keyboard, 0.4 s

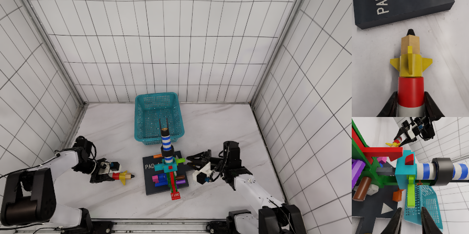R 62 721 361, -93 25 25, -10 -87 49, 26. L -299 837 344, 54 84 5, 1 6 -100, 33. Camera 886, 0 76 65, 100 0 0

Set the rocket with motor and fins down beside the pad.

R> f1 x1 L> f6 x11
